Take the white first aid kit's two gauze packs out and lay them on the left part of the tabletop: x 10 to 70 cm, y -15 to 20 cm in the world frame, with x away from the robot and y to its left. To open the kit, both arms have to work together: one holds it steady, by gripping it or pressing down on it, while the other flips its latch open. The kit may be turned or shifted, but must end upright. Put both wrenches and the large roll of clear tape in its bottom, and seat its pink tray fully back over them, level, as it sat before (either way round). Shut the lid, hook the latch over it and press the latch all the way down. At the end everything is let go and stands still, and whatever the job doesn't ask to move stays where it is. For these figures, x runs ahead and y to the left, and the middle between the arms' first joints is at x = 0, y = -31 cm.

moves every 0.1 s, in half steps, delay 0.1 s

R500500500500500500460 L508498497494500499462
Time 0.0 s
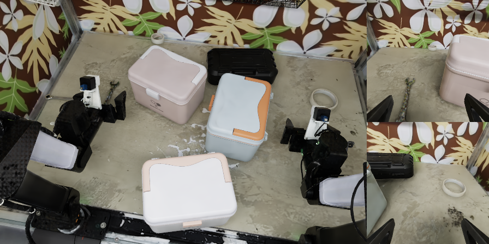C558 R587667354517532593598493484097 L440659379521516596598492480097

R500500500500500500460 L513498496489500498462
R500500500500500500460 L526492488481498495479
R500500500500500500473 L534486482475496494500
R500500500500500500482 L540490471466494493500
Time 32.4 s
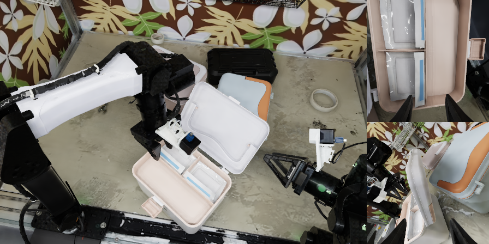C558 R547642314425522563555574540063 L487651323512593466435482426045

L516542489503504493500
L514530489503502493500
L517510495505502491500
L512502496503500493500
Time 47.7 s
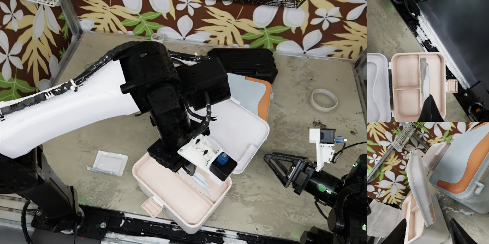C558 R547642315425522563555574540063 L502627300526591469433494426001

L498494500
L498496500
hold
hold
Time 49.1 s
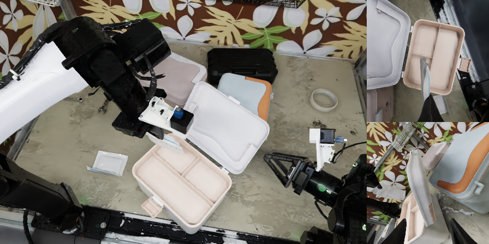C558 R547642315425522563555574540063 L483624324542590489457509410001

L439540607524472500500
L444544603523474502500
L444554603521474503500
L441564607521474505500
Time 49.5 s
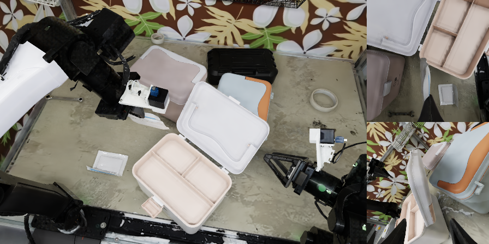C558 R547642315425522563555574540063 L472630339543590504474516405001

L442568603521476505500
L448568600521480505500
L456562588519486505500
L461556582519488505500
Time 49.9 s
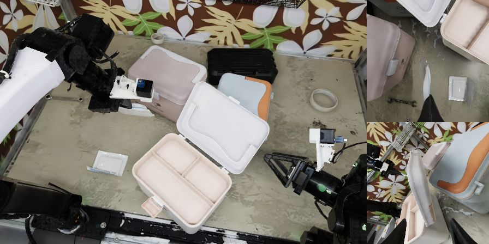C558 R547642315425522563555574540063 L462640352541590515487522403001

L466556575517492505500
L469560570515492506500
L469564570515494504500
L471564570515494504500
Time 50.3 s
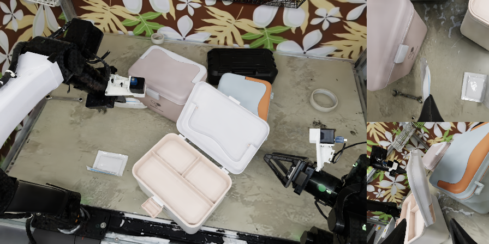C558 R547642315425522563555574540063 L457646360540589523492528404001

L475564571519498503500
L479562570521502503500
L489564569525508502500
L495564570529514501500
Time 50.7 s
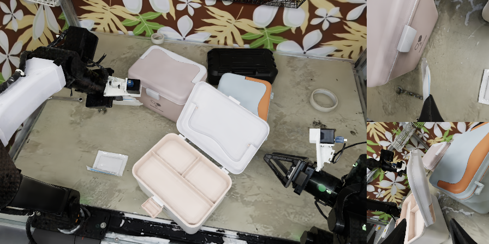C558 R547642315425522563555574540063 L453655368539587530493535407001

L506560548529518501500
L511552529526520500500
L506552489516516499500
L499552460508510501500
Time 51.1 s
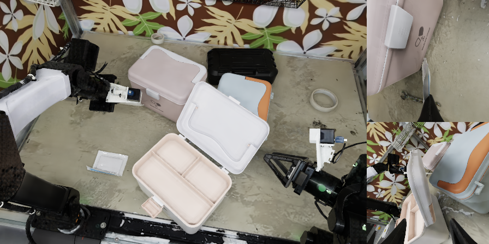C558 R547642315425522563555574540063 L453664371541584534485543411001

L492554439492506501500
L489556433480502503500
L489564435464502506500
L488578427449500509500
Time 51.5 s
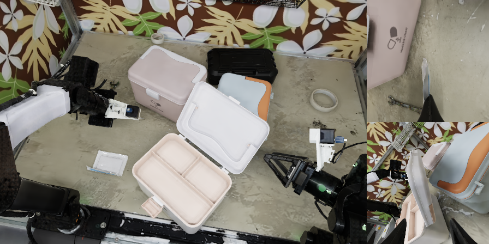C558 R547642315425522563555574540063 L451671362541587528482538409001

L489574433449500509500
L490562443455500508500
L494534464472500505500
L497516480484500503500
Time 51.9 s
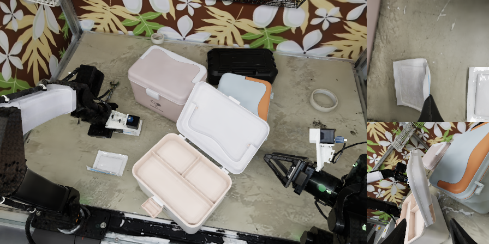C558 R547642315425522563555574540063 L450680354537592509481518404001

L498510490490500502500
L499510492492500501500
L499510494492500501500
L499512492492500501500
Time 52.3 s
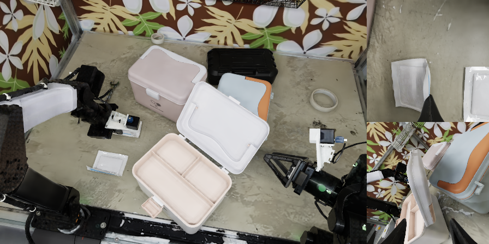C558 R547642315425522563555574540063 L450680354537593508480516403001

L499510494
L499506496
hold
hold
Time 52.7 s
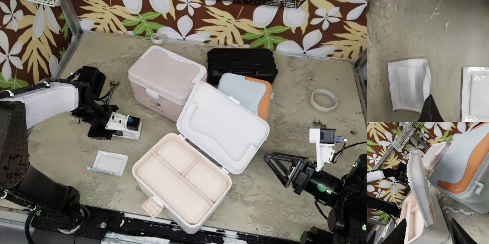C558 R547642315425522563555574540063 L450682353536593505480513403001

hold
hold
R497496492496502499466 L500500500502500500534
R493494485491502497466 L500500500500500500534
R484486464480504489482 L500480500500500500522
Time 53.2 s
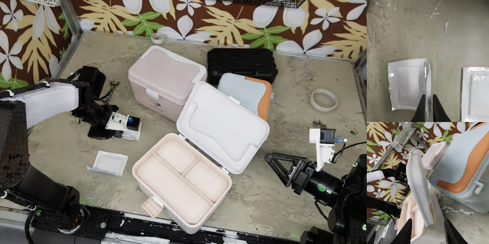C558 R547641314426523563556574538030 L450682353536593505480513403033

R472484444469500483500 L500460500
R461492436464488467500 L495438509500488500500
R461510438463480458500 L490424514500476498500
R458530452465472447500 L476432536493442497500
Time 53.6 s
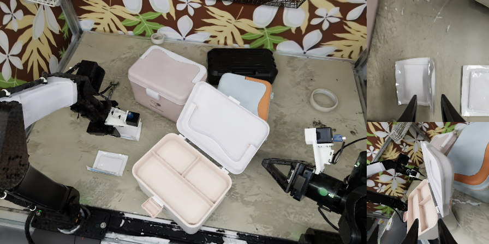C558 R539634305424537553560571537030 L449675355537593507483514402034

R461540470472470440500 L462446553487412496500
R455542487485466434500 L453468571481390493500
R452538502497466432500 L447486582478378491500
R433540513508464428500 L442508593478370491500
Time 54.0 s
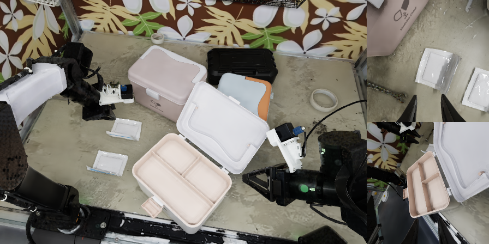C558 R528638299428564526568558545030 L443667366535592517527508404034

R420542519518464424500 L440518601481366493500
R407546524532464422500 L443530621489364498500
R399546529542468422500 L442538637494364501500
R420540530542476434500 L448540628501380504500
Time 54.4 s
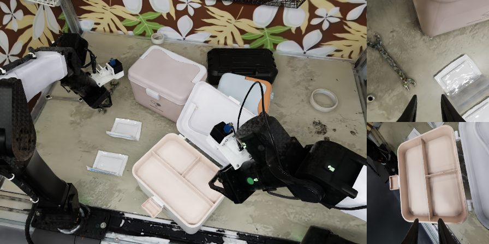C558 R509646299453587513570527566030 L435673380524594524578496438034

R440526528542484448500 L454536613507394507500
R480512526531494468500 L465516573510428509500
R503504520521500480500 L475500547512454508500
R514500514512502488500 L483492529511474506500
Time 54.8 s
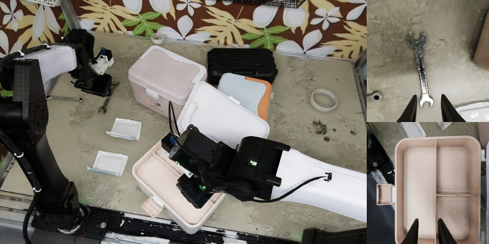C558 R500649301469592524567504574030 L430678391512595530596497472034

R513498508509500490500 L488492524509484507500
R509498505507498493500 L491492520509490507500
R509500503505498493500 L493492519509492507500
R506500501 L492494515507494505500
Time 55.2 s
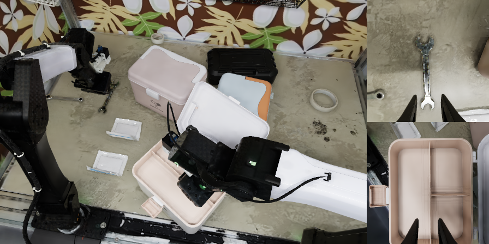C558 R502649303471592527568500574030 L429678392509594532597498478034

L496496511505496503500
L499498506
hold
hold
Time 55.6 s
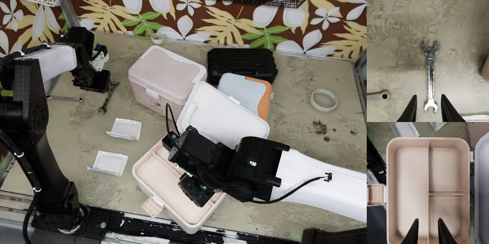C558 R502649303472592527567498574030 L428677394507594535598500480034

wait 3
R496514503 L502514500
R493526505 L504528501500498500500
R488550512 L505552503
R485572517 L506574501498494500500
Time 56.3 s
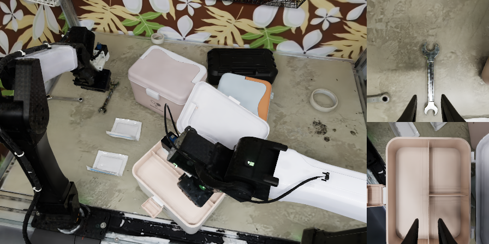C558 R501651303472592527567498574030 L429678395507593537598500480034

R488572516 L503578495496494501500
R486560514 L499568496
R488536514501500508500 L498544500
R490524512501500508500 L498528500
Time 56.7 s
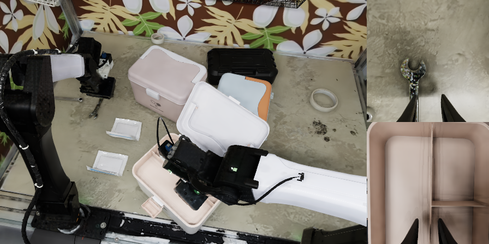C558 R500660304474593527566497575030 L430688396506593535598500482034

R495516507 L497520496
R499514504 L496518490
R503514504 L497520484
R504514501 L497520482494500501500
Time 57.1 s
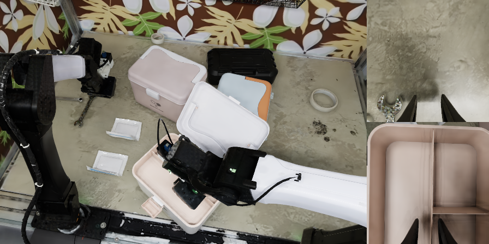C558 R499660305472592528566497575030 L430688397506592538598501482034

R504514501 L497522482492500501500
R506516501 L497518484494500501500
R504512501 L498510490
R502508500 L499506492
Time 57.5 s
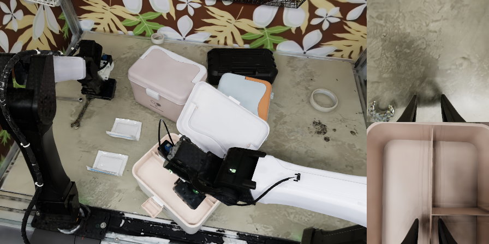C558 R499662305472592527566498575030 L429690396506593536598501482034

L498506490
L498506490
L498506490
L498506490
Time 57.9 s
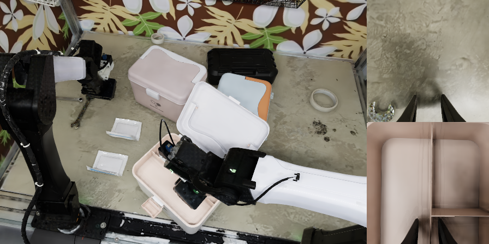C558 R499662305471592527566499575030 L429690396506593537598501482034

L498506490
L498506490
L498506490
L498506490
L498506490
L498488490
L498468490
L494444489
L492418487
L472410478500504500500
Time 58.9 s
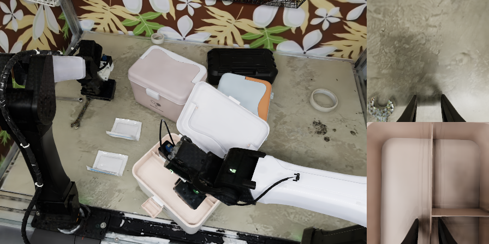C558 R499662305471592527566499575030 L429689393506595532598500482034

L457406475506508499500
L423424450508512499500
L398448424506514497500
L407470416504516497500
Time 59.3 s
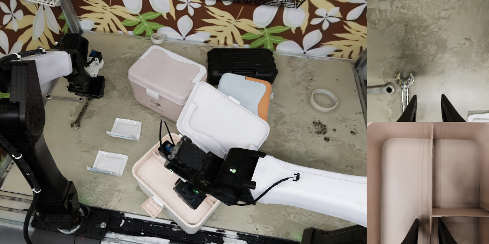C558 R499662305471592527566499575030 L418680386505595532598501482034

L430478431506518497500
L471476470510518496500
L495472495512516496500
L506468511513514496500
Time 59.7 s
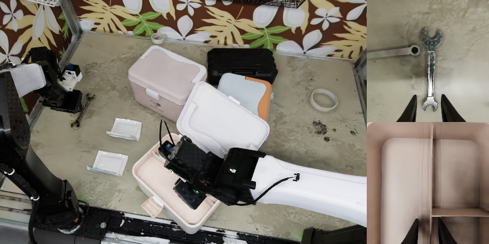C558 R499662305471592527566499575030 L408681375506595529598501479034

L506468513512510496500
L504468513512508496500
L504468513512506496500
L502472512510504498500
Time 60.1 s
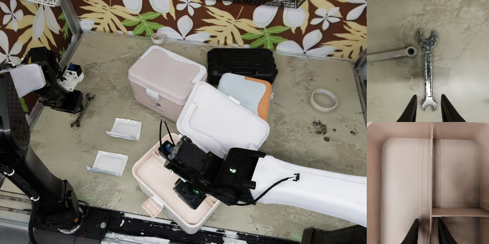C558 R499662305471592527566499575030 L409680376508595531597500475034

L500478510508502499500
L499488508
L499494506
L499496506
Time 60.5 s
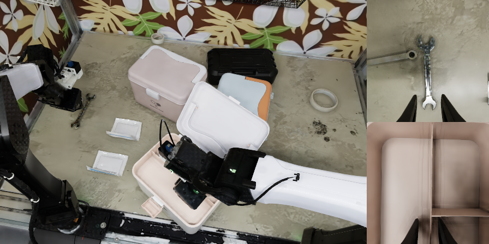C558 R499662305471592527566499575030 L409677377509594534597500474034

L499498504
hold
hold
hold
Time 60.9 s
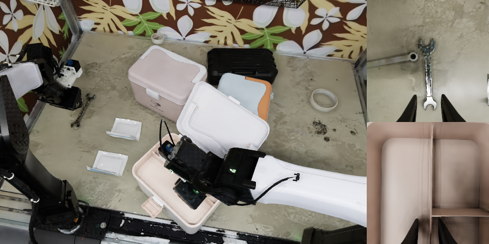C558 R499662305471592527566499575030 L409677377509593534597500474034

hold
L500516502500496500500
L501528508
L502552514500492500500
L505578515496490501500
L505586507494492499500
L503578506496494501500
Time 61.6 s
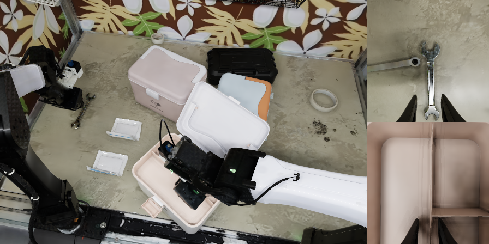C558 R499662305471592527566499575030 L409684380509593535597499477034

L503552506
L501536506
L502526502
L503526495
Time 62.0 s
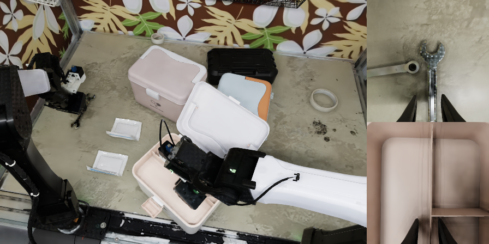C558 R499662305471592527566499575030 L409687381509593537598500478034

L505528491494498503500
L504528489492498503500
L504528487492498501500
L504526487492498501500
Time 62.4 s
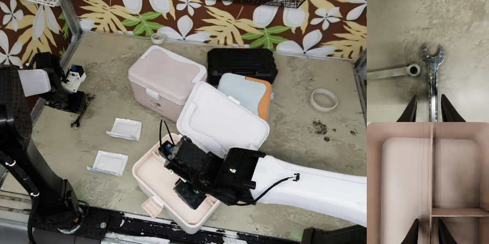C558 R499662305471592527566499575030 L409687382508593537598500478034

L502522488494498501500
L501514492
L500506498
L500506498
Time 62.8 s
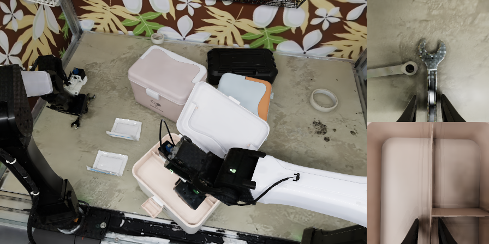C558 R499662305471592527566499575030 L409690381508593535598500479034

L501504496
L501504496
L501504496
L501504496
L501504496
L501504496
L501504496
L501504496
R500498500500500500470 L501504496498500500467
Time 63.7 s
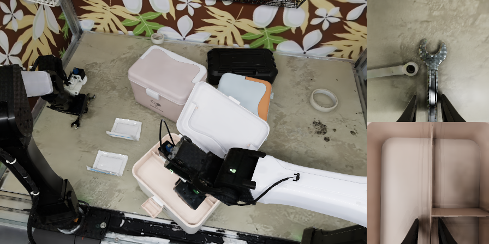C558 R499662305472592527566499575030 L409690381507593535598500479034

R500498500500500500470 L501504496498500500467
R500498500500500500489 L501504494498500500486
L501504494498500498488
L501504494498500498488
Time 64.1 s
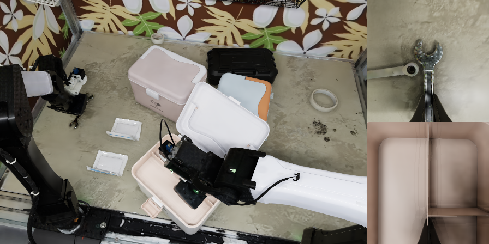C558 R499662305472592527566498575002 L409690381507593536598501479013

L503504493498500498488
L501504494
L501504494
L503498493
L503494493
L501474494
L501454494
L501434496
L500416500
L499422508
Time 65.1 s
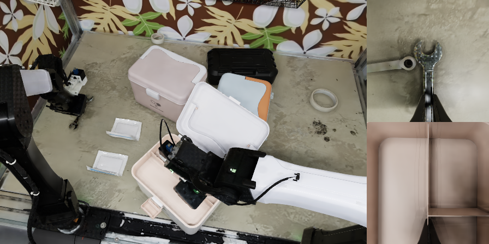C558 R499662305472592527566499575002 L409688377508595529598498479013

L497430521512500502490
L496444523514500502490
L496450523514500502490
L496450527515500504490
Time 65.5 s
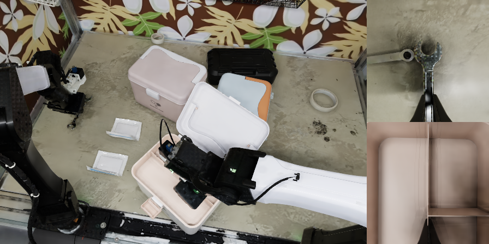C558 R499662305472592527566499575002 L410686376508596528598498479013

L495450529517500503490
L495454529517500503490
L495468521512500502490
L498486511
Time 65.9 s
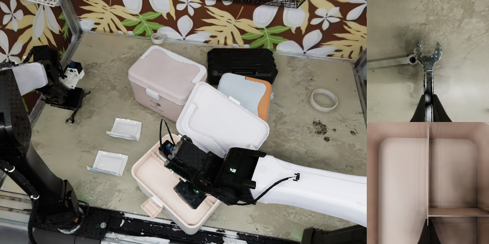C558 R499662305472592527566499575002 L409679380507594534598500479013

L499500504
hold
hold
hold
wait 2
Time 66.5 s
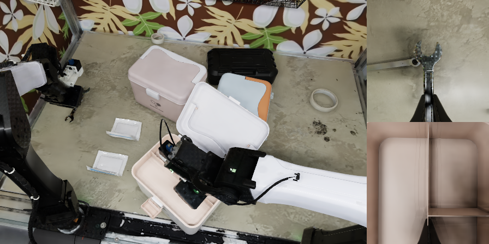C558 R499662305472592527566499575002 L409679380507594535598501479013

hold
hold
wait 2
R500488500
R500478500
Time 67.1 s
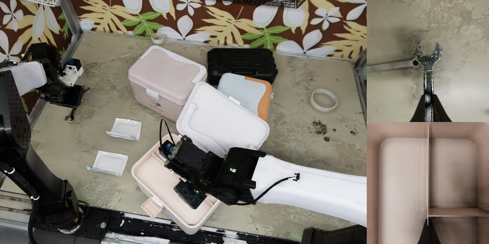C558 R499662305472592527566499575002 L409679380507593535598501479013

R500446502 L524490484496512501490
R498416502 L547476468494522501490
R517392507507502503499 L587452437490544502490
R538386510512500502498 L615426412490562504490
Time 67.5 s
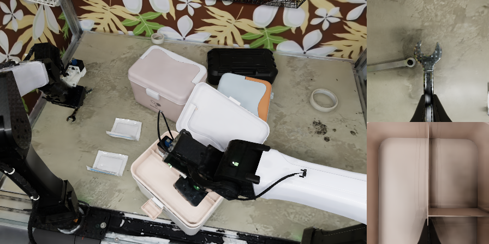C558 R499652305473593526566498575002 L415677378509594533596501471013

R569386513516502499499 L630414391492574503490
R588384518522506496498 L632420379490582504490
R601386522524510498498 L629430371490586504490
R607390523524512498498 L626436368492590503490
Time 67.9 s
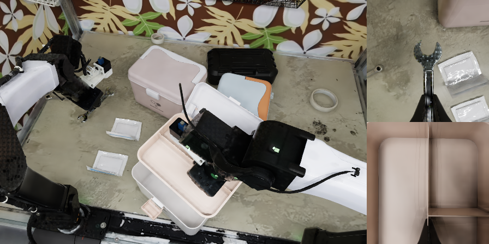C558 R510635306472590533567494574002 L437662366519594529577504436013

R617400523522520500499 L624432368498598500490
R620408525520526501498 L621428372504602497490
R630424523517540505499 L613438378508602497490
R636434524512552510498 L606450383510600496490
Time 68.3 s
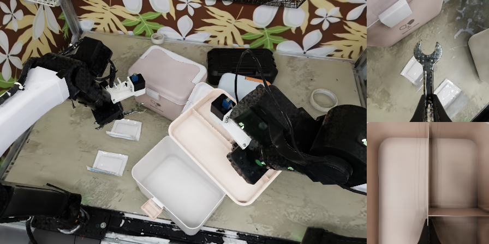C558 R528620310476587544576489564002 L459651349531593519534508406013

R648458524505576519498 L603464388510598498490
R654472523502594526498 L604472394514600498490
R645502520497606531499 L611480396515600495490
R633526520495610533499 L615492400517600495490
